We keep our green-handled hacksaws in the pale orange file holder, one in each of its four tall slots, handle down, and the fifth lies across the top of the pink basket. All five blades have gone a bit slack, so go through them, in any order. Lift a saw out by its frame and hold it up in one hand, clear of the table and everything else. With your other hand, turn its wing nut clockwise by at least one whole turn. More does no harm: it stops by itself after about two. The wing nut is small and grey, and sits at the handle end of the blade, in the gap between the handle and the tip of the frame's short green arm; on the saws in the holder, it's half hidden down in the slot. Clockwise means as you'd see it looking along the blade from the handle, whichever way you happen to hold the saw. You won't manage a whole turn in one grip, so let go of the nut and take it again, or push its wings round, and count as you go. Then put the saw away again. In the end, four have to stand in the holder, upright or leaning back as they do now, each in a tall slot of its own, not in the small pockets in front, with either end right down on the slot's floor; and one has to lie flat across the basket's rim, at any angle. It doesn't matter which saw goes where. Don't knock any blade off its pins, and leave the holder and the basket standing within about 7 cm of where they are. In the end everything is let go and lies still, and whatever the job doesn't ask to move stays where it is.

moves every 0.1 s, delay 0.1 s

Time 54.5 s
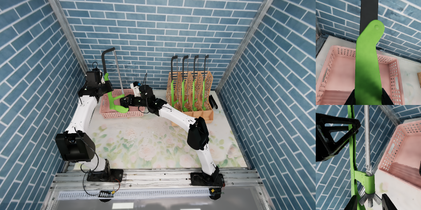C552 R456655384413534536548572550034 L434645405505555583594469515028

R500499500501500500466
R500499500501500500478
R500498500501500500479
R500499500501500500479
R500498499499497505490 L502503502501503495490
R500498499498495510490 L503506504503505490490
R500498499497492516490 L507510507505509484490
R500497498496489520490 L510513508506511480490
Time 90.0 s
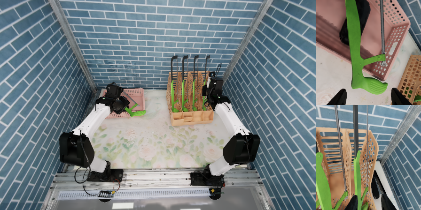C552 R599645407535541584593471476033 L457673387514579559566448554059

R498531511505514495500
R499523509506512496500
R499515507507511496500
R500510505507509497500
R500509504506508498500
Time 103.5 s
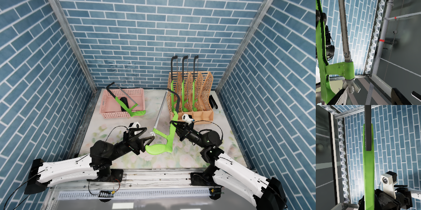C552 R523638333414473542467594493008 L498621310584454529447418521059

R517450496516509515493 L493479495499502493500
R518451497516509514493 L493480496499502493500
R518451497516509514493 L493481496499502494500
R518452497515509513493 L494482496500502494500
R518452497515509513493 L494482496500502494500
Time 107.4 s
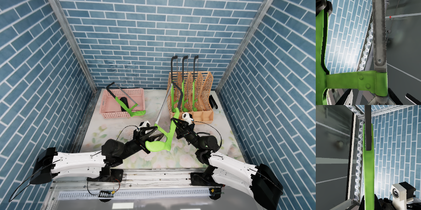C552 R524631334426450544449585510008 L507616311579446528439425527040

R506486495504501506493 L494489498499501495500
R502493497502500503493 L496492498499501496500
R500496499 L496492499499501497500
R500497499 L497494499499501497494
L498496499500501499494
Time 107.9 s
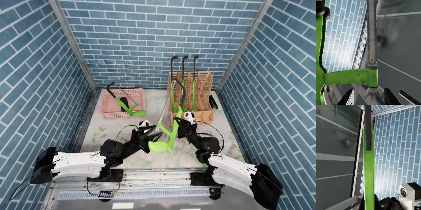C552 R526627332428444542444582514008 L506614310577442528436428527038

hold
hold
hold
L502503500
L502503500500500501465
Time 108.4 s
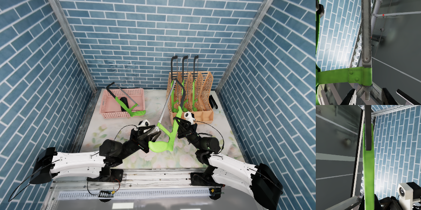C552 R526627332429444542444582514008 L505613310576441528435429527035

L502503500500500501465
L501501500500500501479
L501501500500500500479
L501501500500500500479
R501496500498500494493 L502502500502501507490
R502494500496499488493 L502502500504501513490
R503491499493499481493 L503503498507502520490
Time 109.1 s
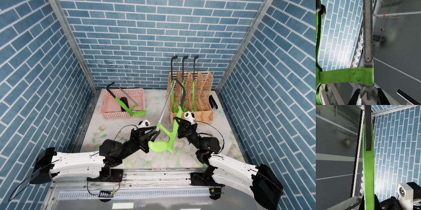C552 R526626332427447543447584513008 L505612310578444527438426527022

R503491499492498477493 L504506498508502524490
R502492500491497474493 L504508498509502526490
R501495501490497473493 L505512499509502528490
R500497501489497472493 L505514499509502529490
R500500500489497472493 L505517498509502530490
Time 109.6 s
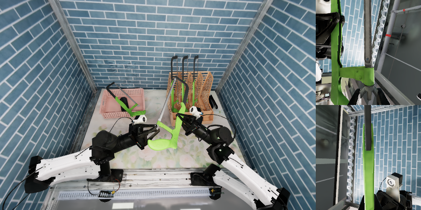C552 R528618332414473544472596504008 L506609310591464521460410519022

R499504500488497471493 L506521498510503532490
R498507501488497471493 L506524499510502533490
R499511501488497474493 L505524498509503529490
R500515500489498477493 L504524497508503525490
R500520500491499482493 L504526498506503520490
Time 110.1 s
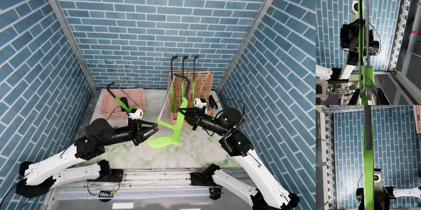C552 R528612332410503543501600495008 L506607309598489517487401510022

R500520500492499486493 L504523498504502516490
R500518501495499491493 L504518499503502511521
R501513502497500494493 L503512499503502507521
R500509501499500496493 L503508500503501504518
R500505500 L502504501503500502500
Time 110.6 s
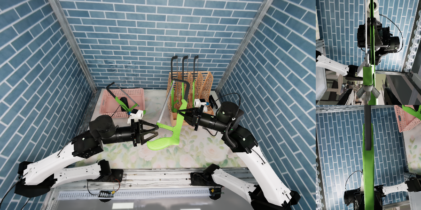C552 R529617332411516543512598487008 L507613308599502515501400508041

hold
hold
R499501498503498506493 L497499501499499494512
R499504498505499513493 L494499500496498487512
R498508498507499519493 L489500499493497481513
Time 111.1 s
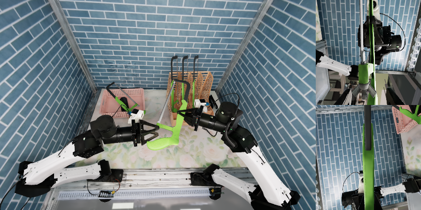C552 R529619332411514543510599489008 L507615309599501515500400506053

R498505499509500524493 L486497499491496476507
R497495500511500528493 L483489499491496471500
R497488500514500530493 L483487499491496469500
R497483498515500532493 L486486500490496468500
R499480497515501532493 L490487501490496469500
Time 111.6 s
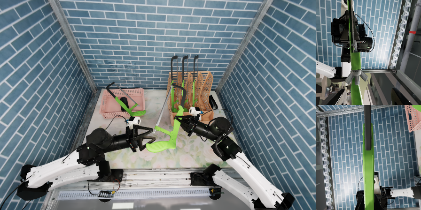C552 R526629333410491543487599494008 L502619307595477518474405514059

R503476496513501526493 L491484502492496475500
R505475496512502525493 L489481504493496476500
R505478497511503524493 L489483505493496477500
R503487497509502523493 L492491503492497478500
R504492499506502518493 L495495503493498484500
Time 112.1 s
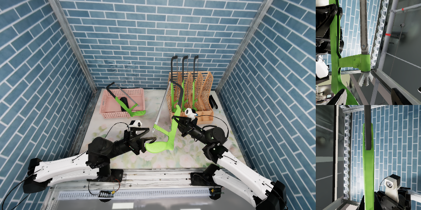C552 R523628333415466540464593505008 L501617307587456523451415519059

R507492500506503518493 L493493503493498483500
R508489498507503520493 L491492503493497481500
R507490496506502517493 L492495501494499485500
R508492496503502512493 L493497502495499490500
R511490496502502509493 L490494503496499492500
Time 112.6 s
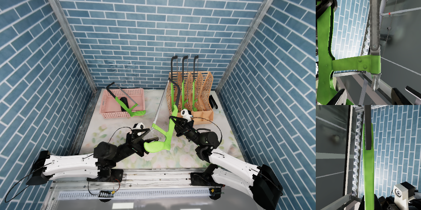C552 R521628334420454538454588509008 L502617307580447527441422521059

R511490496501502508493 L492497501497500494500
R508495497500501506493 L494500501497501496500
R507498498499501505493 L496503500497501498500
R505500499499501503493 L498504500497501499500
R503501500 L499503500
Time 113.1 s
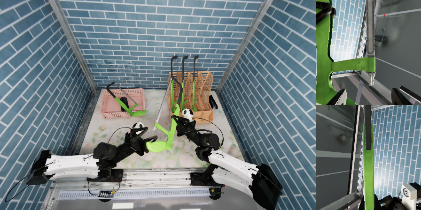C552 R524625333424447538448584513008 L500616308577443529437426522059

hold
R499502500
R499503500
R499503500
hold
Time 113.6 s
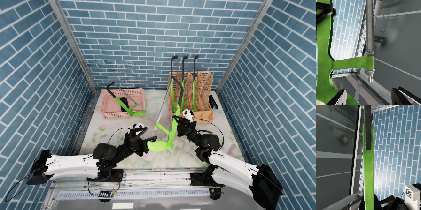C552 R524625333425447539447584512008 L499616308576443530436427524059

hold
hold
R500499500499500497493 L505496503501501503491
R500498500498499494493 L509491506502502505491
R500497500498499493493 L513487506503502506490
R498498501498499493493 L515482504503502505495
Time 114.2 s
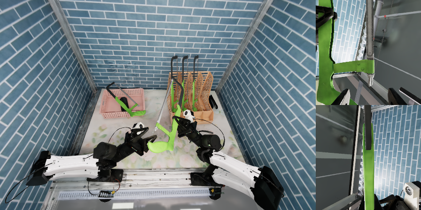C552 R525625332424449539449585511008 L500614309577444529437425523049

R496498504498500494493 L514490500502503505491
R496498504499500495493 L511497500501502504493
R497497504500500497493 L505499500501501503500
R498494502 L502496501
R499492502 L501494500
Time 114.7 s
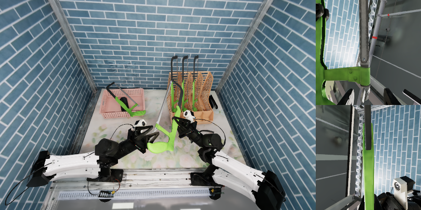C552 R524627332421453540452588508008 L503613309580447528441423523040

R500492501 L501494501
R500496501 L501494500501501500494
L500496500501501500494
R498502501
R499502501
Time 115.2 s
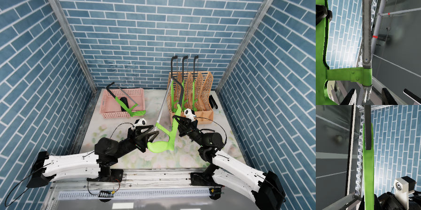C552 R524624332421453539452587510008 L503612309581447526441422523035

hold
hold
L499499501500499499465
L499499501500499499465
L500499501500499499485
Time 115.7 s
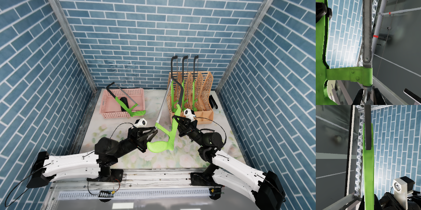C552 R524625333421453539453588510008 L504612309581447526442422523006

L499498501500499499495
L499498501500499499495
L499498501500499499495
R501497500498500493493 L499499501502500505495
R502494500496499487493 L499499500504500512495
R503491499494499479493 L501502500506500520495
R502493498492498475493 L504509499508501527495
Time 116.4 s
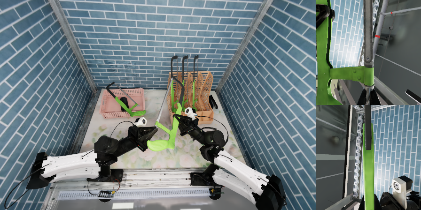C552 R525621333418460540460591508008 L504610310584452524447418521006

R501496498491498472493 L504514499509501530495
R500501499489497471493 L505518499509501532495
R498505498488496469493 L505523498509502533495
R497509498487496468493 L505527498509502535495
R496512498486496468493 L505529498509502536495
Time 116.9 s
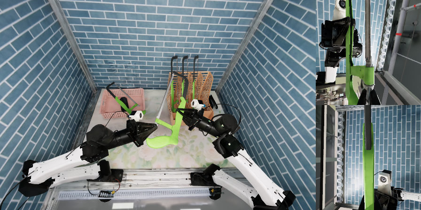C552 R526611333409490541489599502008 L504605310595475521472405511006

R497515498485497468493 L504529496509502536495
R498520499485497467493 L505533497509503537495
R497525500483497466493 L504538497508503538495
R498531500484498469493 L504542497507504536495
R498534499484499471493 L504543496506504533495
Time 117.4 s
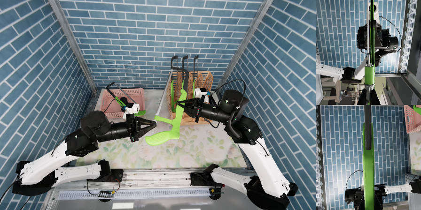C552 R525602334410520538519598495008 L504602310598501521501400500006

R500538498486500477493 L504543497504504527495
R501536498488500481493 L504538498503503522495
R501532498490500487493 L504533498502503516537
R500526497492499491493 L503524497501503511537
R499518497495499494493 L501516497501503507527
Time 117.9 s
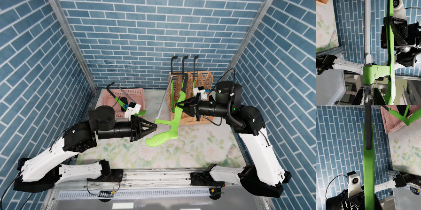C552 R526609334417540537537591484008 L506610310596522520523403498041

R499509495497498497493 L499510496501502504500
R498505496498498499493 L500507496501502503500
R498503498 L500505497
R499504498501499507493 L499502499498500495512
R501507498503499513493 L497500499496499488512
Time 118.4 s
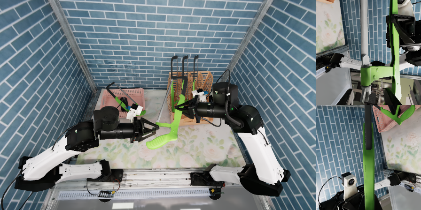C552 R526612333417543536540590482008 L506614309595526518527404496047

R503507497506500520493 L495498499494499481513
R503494497510501526493 L493489499493498475507
R501483499514501530493 L492482500492498471500
R499478500515501532493 L492480501491498470500
R498477502515501533493 L491479501491498469500
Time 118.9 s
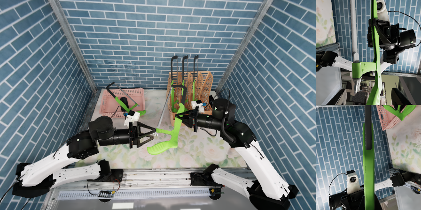C552 R528624331412529537524596483008 L503618308598510518509400503059

R499478503515501533493 L492481501491498469500
R500477502515502533493 L493482501491498469500
R502475501516502533493 L493480501491498468500
R503473499517503534493 L494478501491498467500
R504471498517503533493 L493478501491497467500
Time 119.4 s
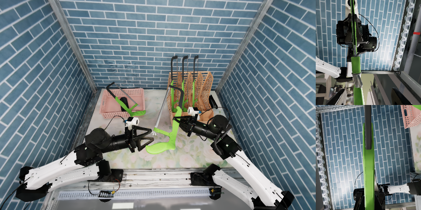C552 R525631333409496540491599491008 L501620307596481519478403514059

R506467497515504528493 L492476502493497473500
R508465497514504526493 L489475503494496475500
R509467499513505525493 L489476505494496476500
R508476500511505525493 L493485504493497477500
R509482501508505520493 L495490505493498483500
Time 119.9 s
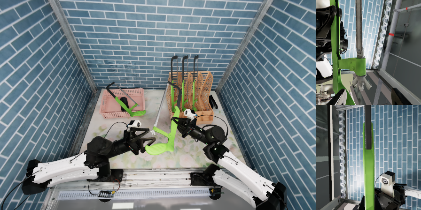C552 R523630332412470538469595502008 L500617307588459522455413518059

R510482501507505520493 L493489504494498482500
R511479500508505522493 L490487503494498481500
R511479499507505519493 L491490502495499484500
R511482499505504515493 L493492503495499488500
R514479498505505512493 L491490503496499491500
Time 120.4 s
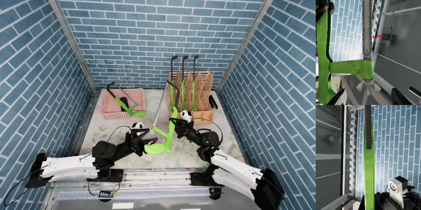C552 R521631333417459538458590505008 L501617307582449526444420521059

R513480499504504510493 L492492502497500493500
R510486500502503507493 L495496502497501496500
R508490501501503506493 L496498502497501496500
R507493502500503505493 L497499501498501498500
R505495502500502503493 L498500501
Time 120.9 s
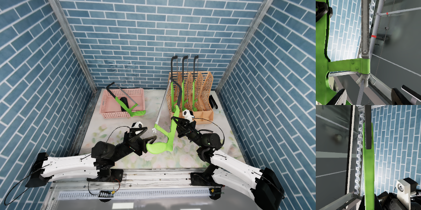C552 R524626332422451538451586511008 L499615307579445527439424523059

R503498501
hold
hold
hold
R499502500
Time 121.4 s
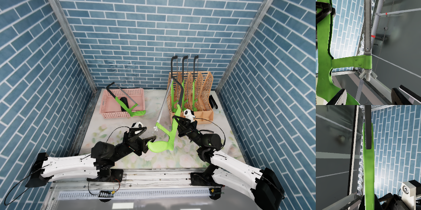C552 R524625332423449539449585511008 L499615307579444527439425524059

R499503500
R499503500
R499503501 L501502499
R498502500 L501501499
R498502501
R498502501
R499502501
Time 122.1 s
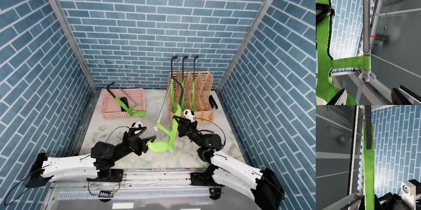C552 R524625332423450539449586511008 L498615307579444527439425524059

hold
hold
hold
hold
hold
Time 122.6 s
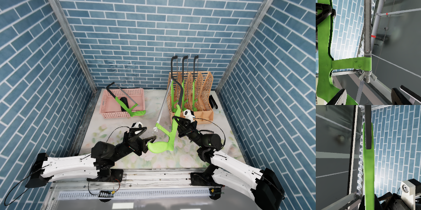C552 R524625332422450538450586510008 L499615307579445527439424524059

hold
R499501501500501502493 L506496503499499499491
R499501501501501503493 L513493505499498499491
R500501500501501504493 L516488506499498498490
R502498498502501505493 L514481507499498495495
R504493496503501505493 L503478505500498493491
R503490494504500505493 L498482503500498493493
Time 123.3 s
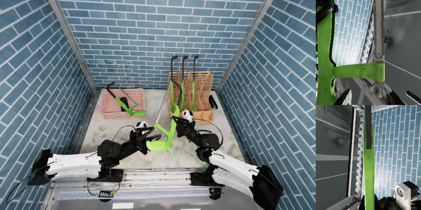C552 R523628334423451540450586509008 L506616309580447528441423524044

R504490495503500504493 L495487502500499495500
R503491495503500504493 L497491502499499497500
R503493496502500503493 L498492502499499497500
R502494497502500503493 L498492501
R502496499 L498493502499499498493
